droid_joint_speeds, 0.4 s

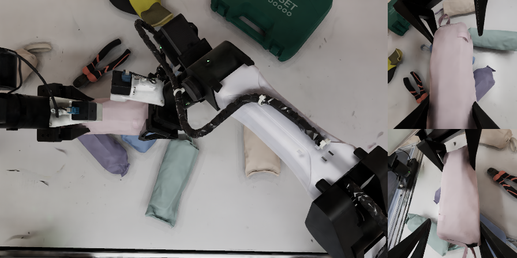R joints 39 127 107 -50 -41 -40, 313 94 122, -23 67 -71, 96 5 -27, 77. L joints 0 94 63 -49 37 90, 317 205 116, 16 -62 -77, -98 -1 -19, 50. Camera 160 -4 737, 21 0 -98, 1 -100 0

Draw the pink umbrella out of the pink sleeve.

[0.00, 0.01, 0.01, -0.01, -0.01, -0.01, 0.64, -0.01, 0.00, 0.00, -0.01, 0.00, 0.01, 0.90]
